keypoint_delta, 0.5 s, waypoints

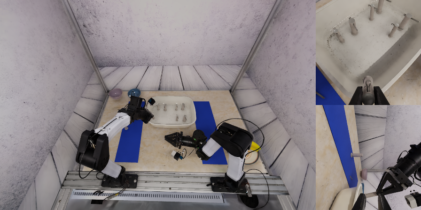R 28 735 371, -98 3 21, -2 -100 2, 14. L -71 710 525, 50 72 47, 70 -2 -71, 13. Camera 862, -3 76 65, 100 4 0

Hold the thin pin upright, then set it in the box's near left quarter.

R500500500500504500500495500 L554518533450505544461504516
